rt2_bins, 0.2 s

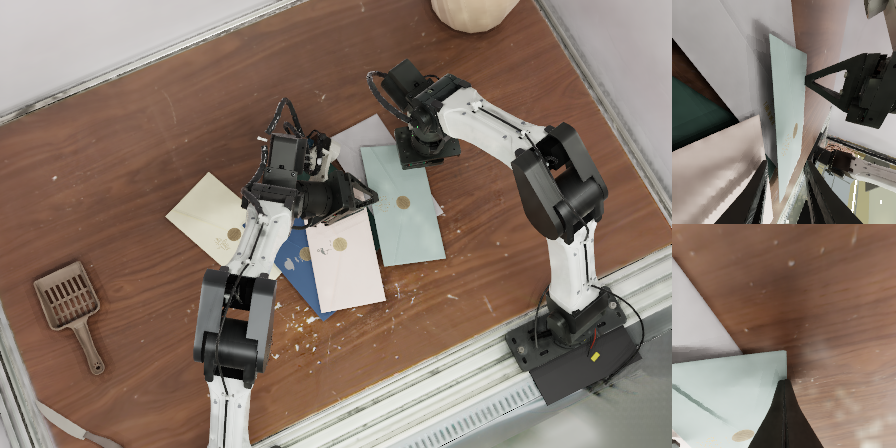R 370 -224 15, 0 -1 -100, -26 -97 1, 0. L 336 -92 46, -21 -79 -57, -15 -55 82, 40. Camera -50 149 1398, 26 -13 -96, -43 -90 0

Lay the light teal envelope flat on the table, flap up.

0 128 128 128 128 128 128 255 124 116 126 128 128 126 161
